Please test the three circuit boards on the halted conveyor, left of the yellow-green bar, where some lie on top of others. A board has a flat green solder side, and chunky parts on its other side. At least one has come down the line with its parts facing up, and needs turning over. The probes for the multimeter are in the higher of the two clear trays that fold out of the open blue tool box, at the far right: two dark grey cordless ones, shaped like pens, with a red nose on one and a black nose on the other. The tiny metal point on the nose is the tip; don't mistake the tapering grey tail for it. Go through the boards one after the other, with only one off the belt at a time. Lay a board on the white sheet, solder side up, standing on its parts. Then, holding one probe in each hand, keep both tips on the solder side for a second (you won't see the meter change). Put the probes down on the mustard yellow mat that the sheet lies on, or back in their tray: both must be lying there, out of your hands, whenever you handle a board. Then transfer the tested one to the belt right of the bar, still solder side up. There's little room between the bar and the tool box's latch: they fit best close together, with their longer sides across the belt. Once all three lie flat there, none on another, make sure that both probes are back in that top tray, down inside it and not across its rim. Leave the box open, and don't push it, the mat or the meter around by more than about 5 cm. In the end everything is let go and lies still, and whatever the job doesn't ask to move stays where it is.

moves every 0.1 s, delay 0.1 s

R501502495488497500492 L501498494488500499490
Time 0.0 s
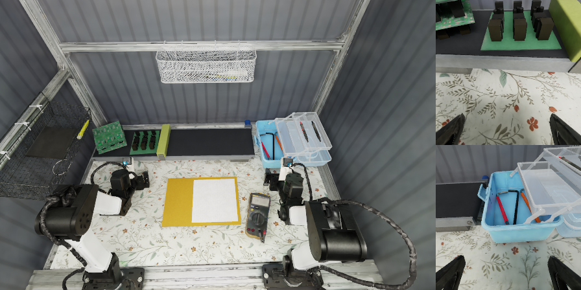C551 R563696374501535594600505497091 L405710380490549586599504510091

R501504490477495500492 L501497489476500498490
R508472497478494500476 L502463499476500497475
R513445505482494500480 L502434508481500496480
R525442517483494499470 L503432523483500495471
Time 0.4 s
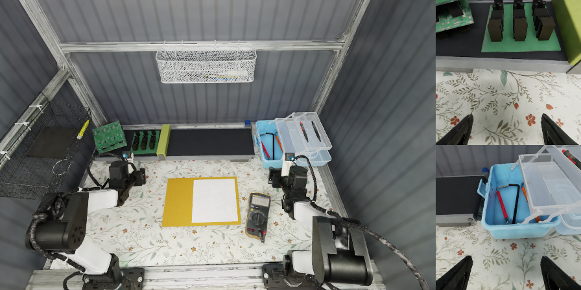C551 R565690375499546589600505499069 L405702382490561579599504509067

R533451526481494499480 L503444533483500495480
R541481535478495498470 L503482542481500495480
R543503539476495498480 L502515544481500495490
R538515535477495498486 L500533536483500496495
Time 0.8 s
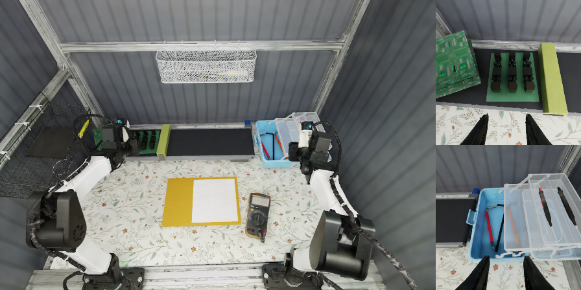C551 R580670389499555583600502499030 L406679399493565575600502508036

R534513531480496498500 L499530530488500498500
R527505526487497498500 L498511518494499499500
R524500524493499498500 L497496511
R514500513496499499500 L497492504
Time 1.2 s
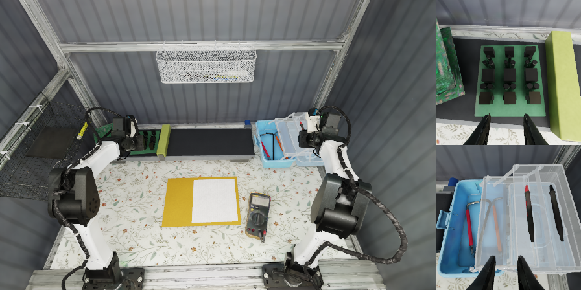C551 R592673402500569573600500500022 L407689408494575566600501508034

R507500505 L498493503
R503499500 L498495503
R502495501 L498494503
R503495502 L498495503
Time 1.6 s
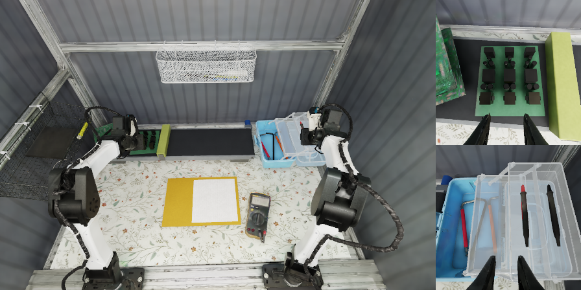C551 R594675403500571570600500500022 L407688408494575565600501508034

R502495502 L498497502
R501498501
hold
hold
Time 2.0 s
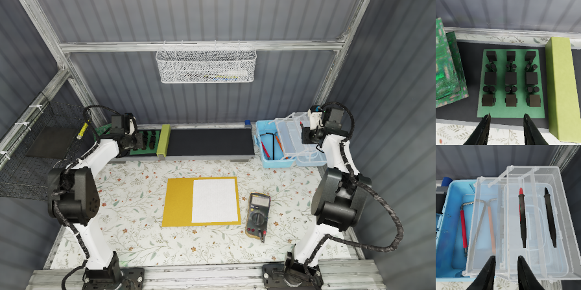C551 R594673404500571571600500501022 L406687409494575566600501509033

hold
hold
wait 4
R505500512
R509501524502499500500
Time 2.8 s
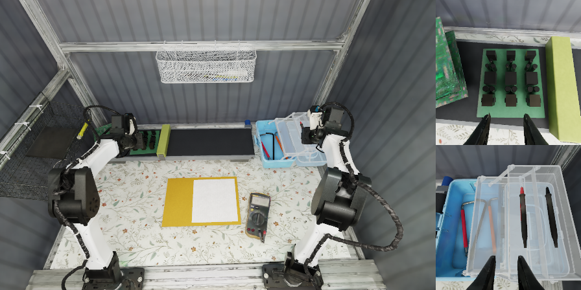C551 R594673404499571570600500501022 L406687409494575566600501509033

R513505533
R513512532500498500500
R512513530
R511513527
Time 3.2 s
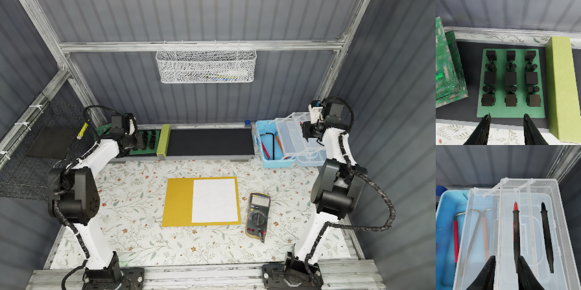C551 R599675415499570572600500502022 L406687409494575566600501509033

R508512521498499500500
R507512515
R504509507
R501506501
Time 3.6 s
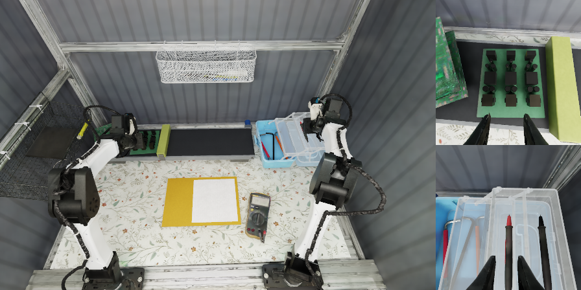C551 R602678423498570572600499503022 L406687409494575566600501509033

R500503498
R500502499
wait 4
R501508502502500500500
R502514505504500499500
R502521505503500499500
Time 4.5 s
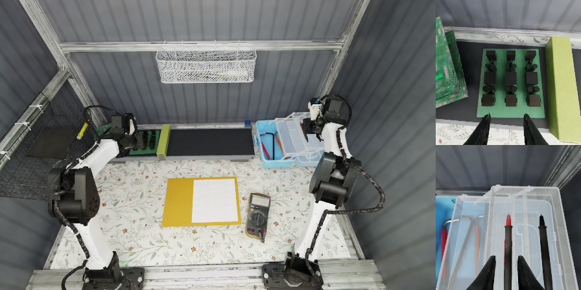C551 R602680423498570571600499503022 L406687409494575566600501509033

R501526502
R501521501501500500500
R500519500
R500516500500500500500
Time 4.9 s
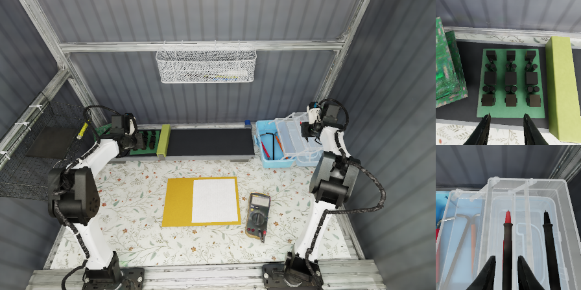C551 R602685423498570572600499503022 L406687409494575566600501509033

R500515498499501501500
R500513498
R500511498
R500511498
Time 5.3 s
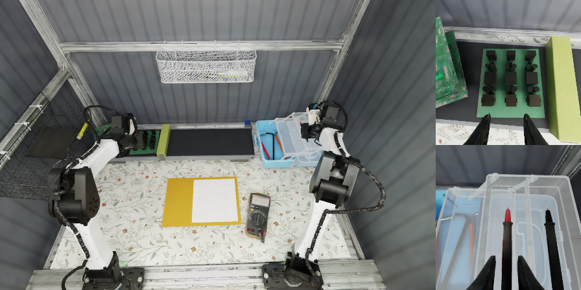C551 R602687423498570571600500503022 L406687409494575566600501509033

R500510499
R500511499
R500510499
R500509498
R500505499
hold
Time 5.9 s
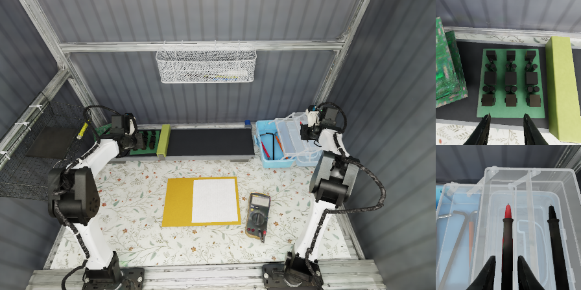C551 R602689423498571571600500503022 L406687409494575566600501509033

hold
hold
hold
hold
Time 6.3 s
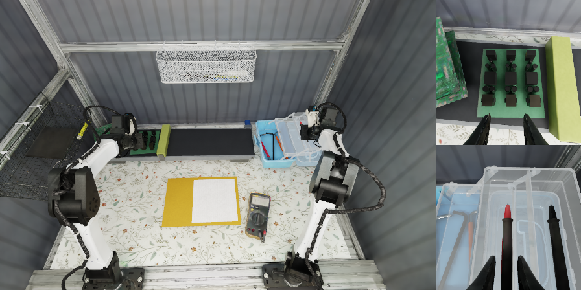C551 R602689423498570571600500503022 L406687409494575566600501509033

R500500500500500500478
R500500500500500500478
R500500499499500500489
R500500499499500500489
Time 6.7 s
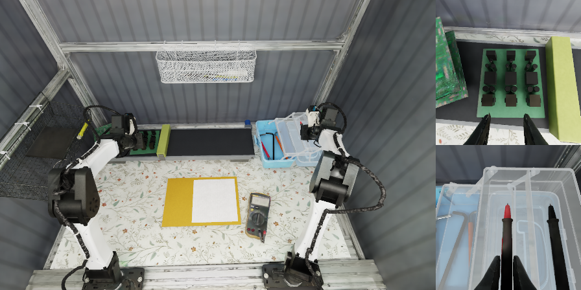C551 R602689423498570571600500503012 L406687409494575566600501509033

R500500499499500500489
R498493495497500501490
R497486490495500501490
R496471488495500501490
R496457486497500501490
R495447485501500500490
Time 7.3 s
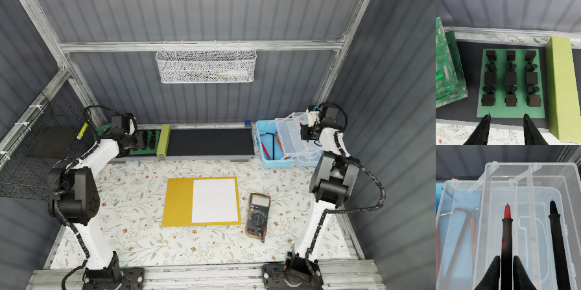C551 R602688421497573568600502503009 L406687409494575566600501509033

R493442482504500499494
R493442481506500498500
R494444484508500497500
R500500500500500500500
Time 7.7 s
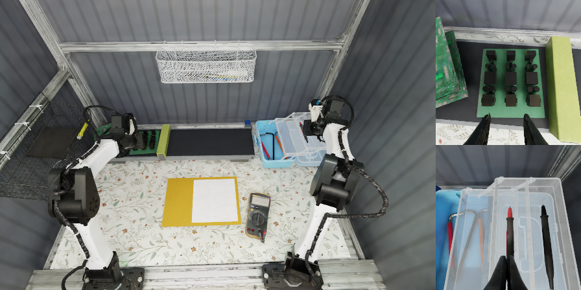C551 R601676418497572570600501503000 L406687409494575566600501509033

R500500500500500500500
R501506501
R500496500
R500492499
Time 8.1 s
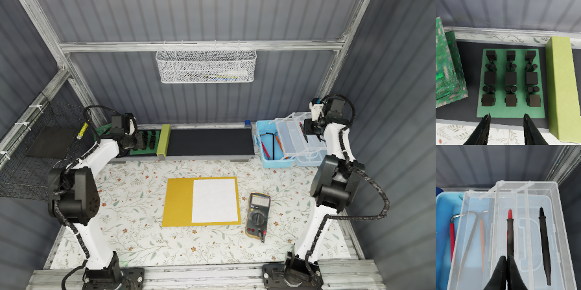C551 R600676418497572570600501503000 L406687409494575566600501509033

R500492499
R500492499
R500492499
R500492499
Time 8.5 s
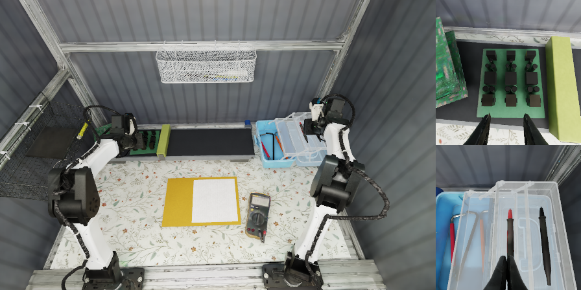C551 R600676418497572570600501503000 L406687409494575566600501509033

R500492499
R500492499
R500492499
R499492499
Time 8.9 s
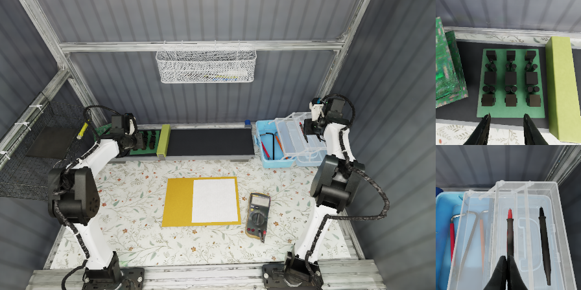C551 R600676418497572570600501503000 L406687409494575566600501509033

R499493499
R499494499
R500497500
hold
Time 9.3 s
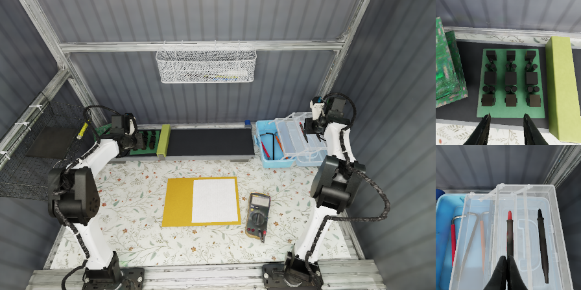C551 R600674418498571571600501503000 L406687409494575566600501509033

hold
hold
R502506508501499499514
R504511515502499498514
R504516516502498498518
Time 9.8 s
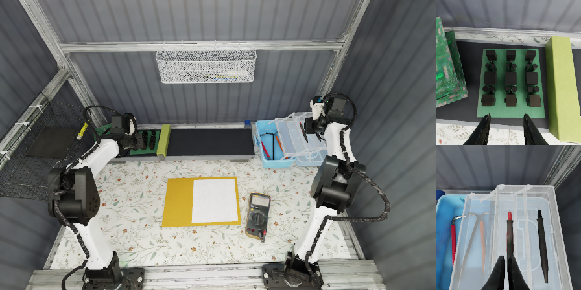C551 R600673418498571571600500503008 L406687409494575566600501509033

R504521517501498498508
R503521514
R502517511
R502519512
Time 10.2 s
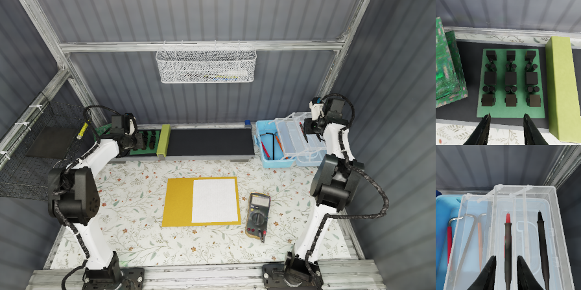C551 R601676420498570571600500503020 L406687409494575566600501509033

R503524513503499498500
R502531512502499498500
R501539508
R500537505498498500500
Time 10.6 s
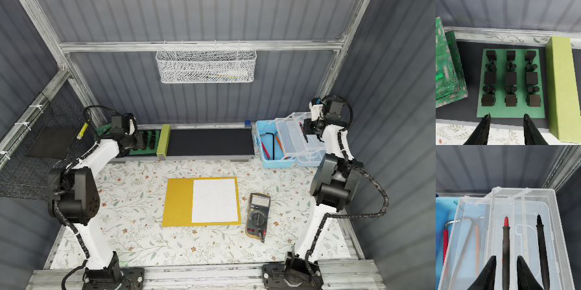C551 R602678421499568573600499503020 L406687409494575566600501509033

R500534505
R499530504497499500500
R499529502497499501500
R499526502497499501500
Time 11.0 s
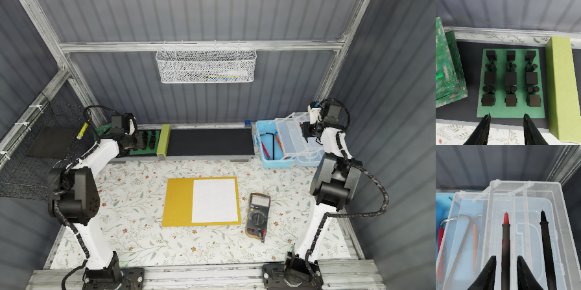C551 R602682421499568573600499503020 L406687409494575566600501509033

R499525502497499501500
R499524502497499501500
R499524502497499501500
R499524502497499501500
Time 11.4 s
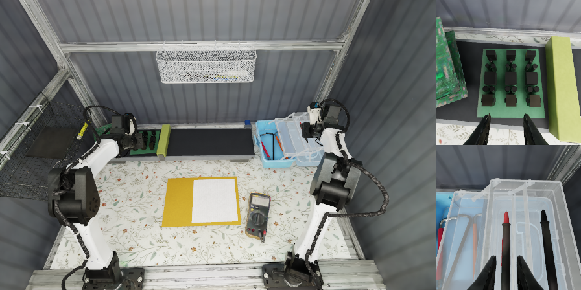C551 R602683421499568573600499503020 L406687409494575566600501509033

R498522501497499501500
R499513500
R499503501
R499496502
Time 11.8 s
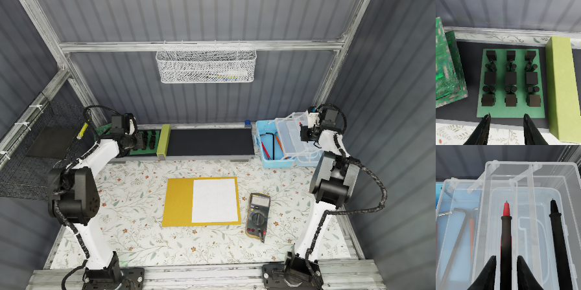C551 R602690421498571570600501503020 L406687409494575566600501509033

R499496502
R499497501
R499497500
R499497500
R500497500
R500497500
R500497500
R500497500
R500497500500500500480
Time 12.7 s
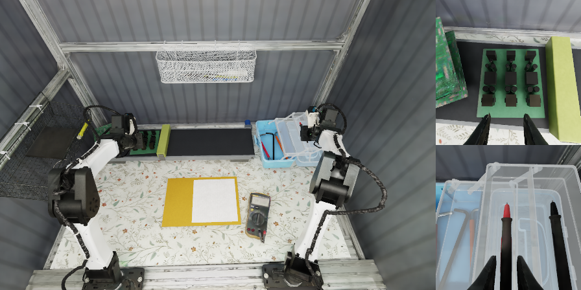C551 R602690422497571571600500504020 L406687409494575566600501509033

R500497500500500500480
R500497500500500500489
R500498500500500500489
R500498500500500500489
R500498500
R500498500
R500497500
R500498501
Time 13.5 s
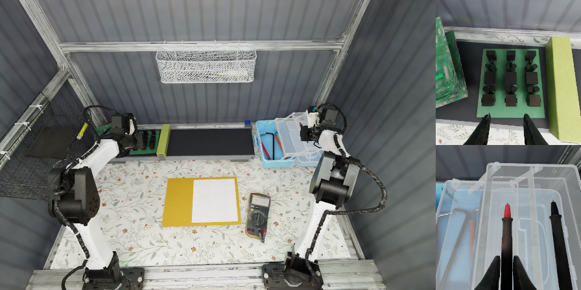C551 R602690422497571571600500504012 L406687409494575566600501509033

R500498501
R501498501
hold
hold
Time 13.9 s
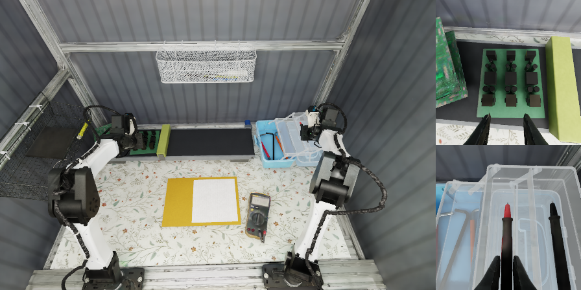C551 R602689422497571571600500504012 L406687409494575566600501509033

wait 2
R498493495498500501490
R497486491496500501490
R496472488496500501490
R496459487
R494454483501500500490
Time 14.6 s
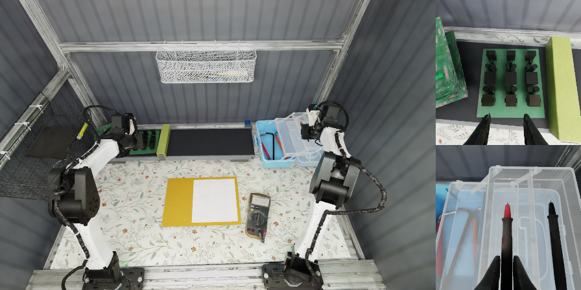C551 R601686421496573568600501504012 L406687409494575566600501509033

R492451479503501500490
R492456479504501499490
R493466482504500499490
R495486486
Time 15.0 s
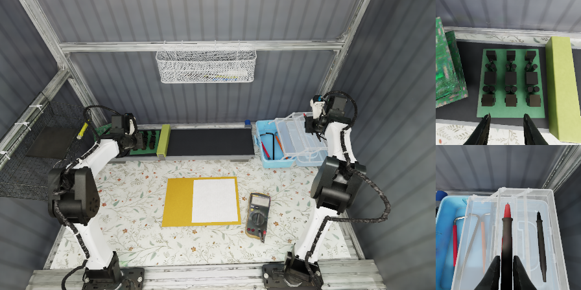C551 R600669417498569572600499504012 L406687409494575566600501509033

R497502490
R497509492497501502490
R497509493497501502490
R498508494
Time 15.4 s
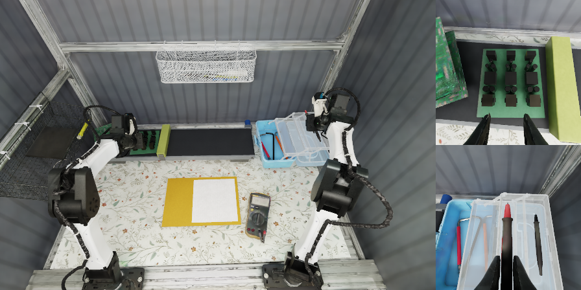C551 R599666416498568573600499504012 L406687409494575566600501509033

R498506495
R498504495
R499500497
R500497498
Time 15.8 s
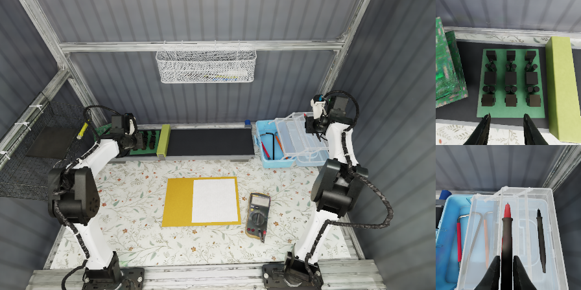C551 R599669414497570572600500504012 L406687409494575566600501509033

R500495500
R500496500
hold
hold
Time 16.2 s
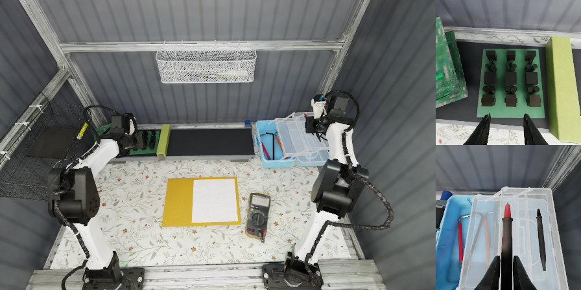C551 R599668414498569572600500503012 L406687409494575566600501509033

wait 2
R490505491500502499490
R479509481500505499490
R461509466500506499490
R447501463502505498490
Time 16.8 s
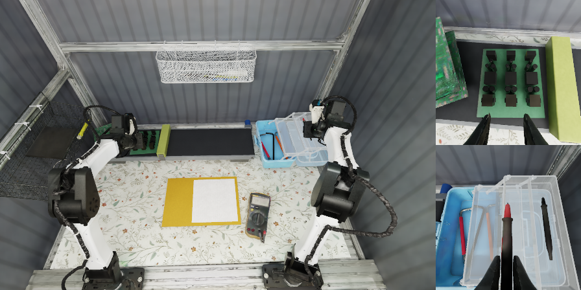C551 R595672408499572569600501501012 L406687409494575566600501509033

R441495463504505497490
R442494464505506497490
R443499466505507498490
R444504468504507498490
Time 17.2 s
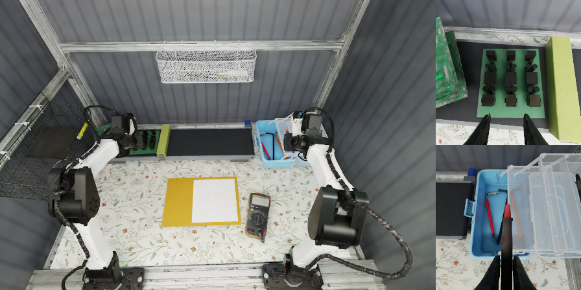C551 R572672392499572569600500501012 L406687409494575566600501509033

R442508472504508499490
R441510475504508499490
R439513479505508500490
R438516481505508501490
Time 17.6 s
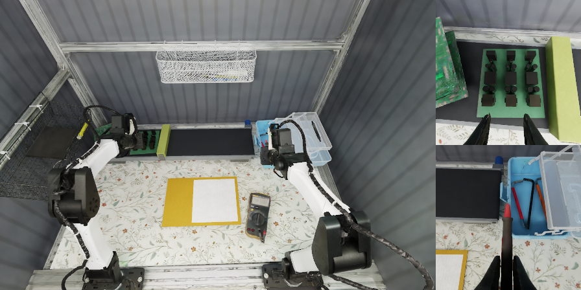C551 R548675379499571570600500502012 L406687409494575566600501509033

R437519483505509501490
R436520484505509501490
R435523485504508501490
R434529484503508500490
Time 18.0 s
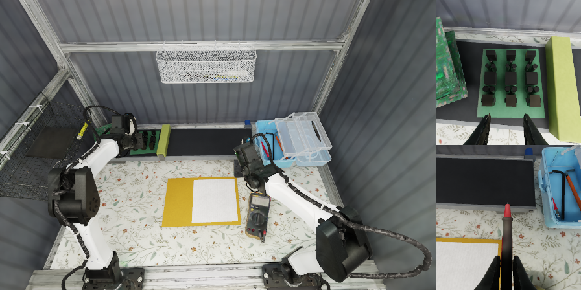C551 R522680370496570572600502504012 L406687409494575566600501509033

R434530483502508500490
R431526484503507500490
R430520485504507501490
R431520484504506500490
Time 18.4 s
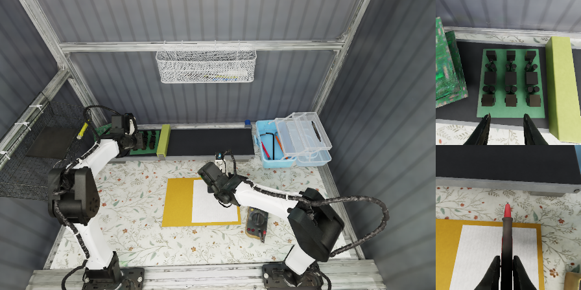C551 R497691361494572570600502506012 L406687409494575566600501509033

R433524481503506498490
R435527480502505496490
R444527481502505495490
R452526483502504495490
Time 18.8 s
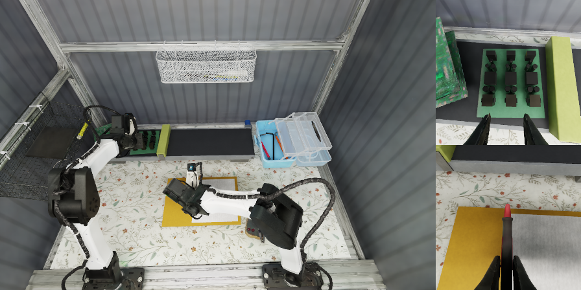C551 R471698353491571570600505508012 L406687409494575566600501509033

R464523487503504495490
R470522491503503496490
R484527497504503497490
R493532502504503497490
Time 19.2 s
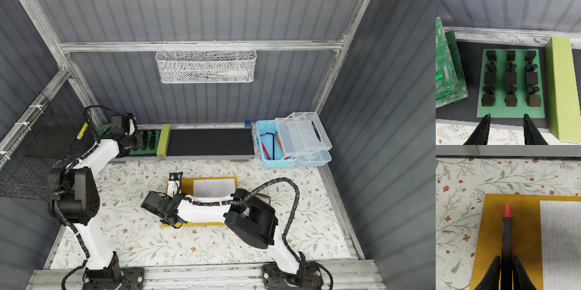C551 R456704347490572569599507508012 L406687409494575566600501509033

R502534504504503496490
R505534504504502494490
R508532503503502493490
R508528503503502493490
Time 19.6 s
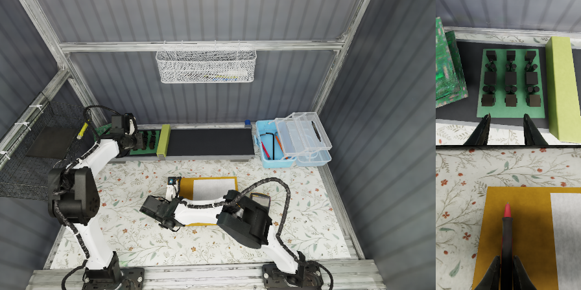C551 R454710347489571569599508507012 L406687409494575566600501509033

R509525503503501492490
R510524502502501491490
R510522502502501491490
R510520501502501492490
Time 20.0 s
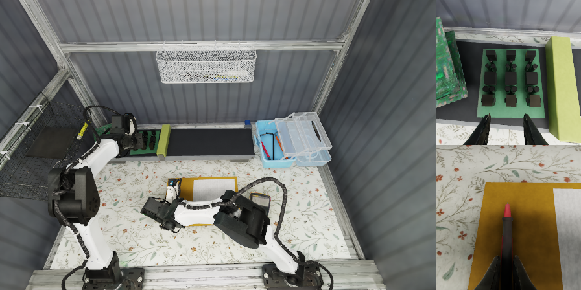C551 R454713347490572569599507507012 L406687409494575566600501509033

R510517502503501492490
R510517502503501492490
R510516502503501492490
R509516502503501492490
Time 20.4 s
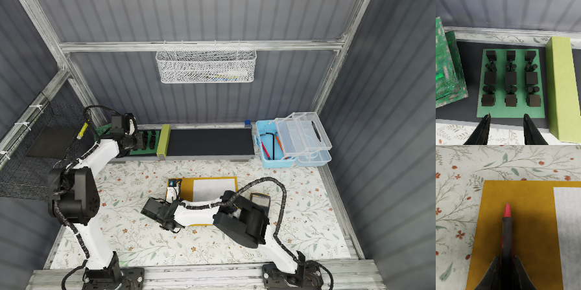C551 R454713347490572569600507507012 L406687409494575566600501509033

R509515501502501493490
R506510501502500495490
R504503500501500497490
hold
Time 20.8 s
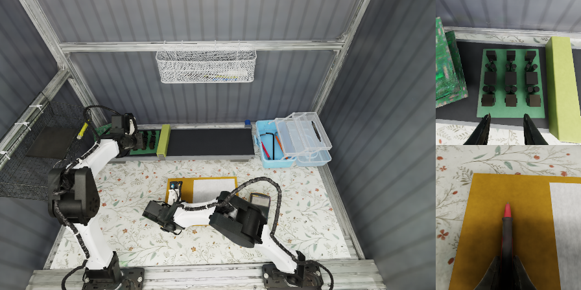C551 R456718348495571570600501506012 L406687409494575566600501509033

R499498500
R498498499
R498499499
R498499499
R499499500
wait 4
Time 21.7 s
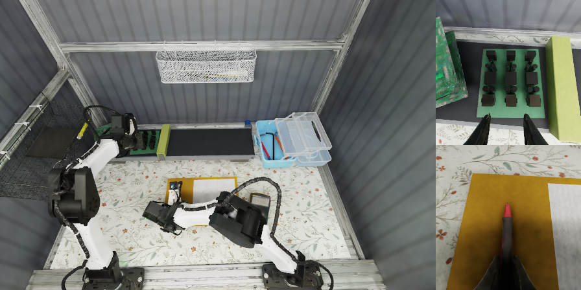C551 R457718348496571571600500506012 L406687409494575566600501509033

R498499500
R498498500
R498499501
R499500500
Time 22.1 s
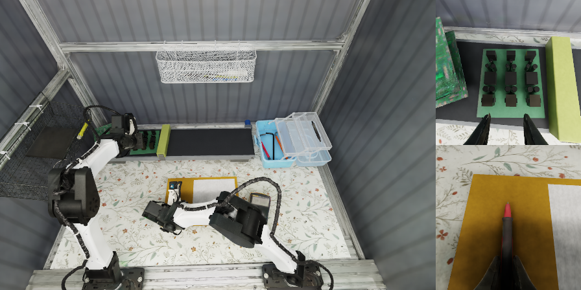C551 R456717348496571571600500506012 L406687409494575566600501509033

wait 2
R500501500500500500515
R500501500500500500515
R500501500500500500513
hold
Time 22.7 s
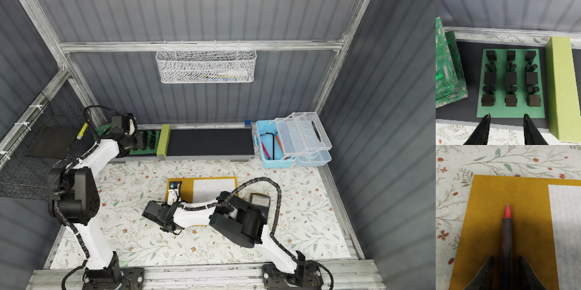C551 R456717348495570571600500506025 L406687409494575566600501509033

hold
hold
R506485499498499496500 L500504516502501500500
R511469498497499492500 L500508533503501500500
R507442504500498495500 L501516543
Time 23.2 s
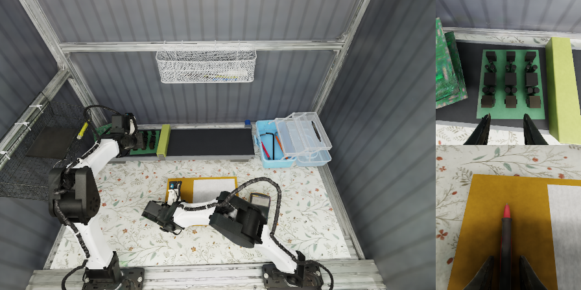C551 R457717348497571570600498507025 L407688411494575566600501509033

R501419510504497501500 L500522543
R512407520516496509500 L500520532
R526406527526495515500 L500515526
R551418530532496514506 L500514516
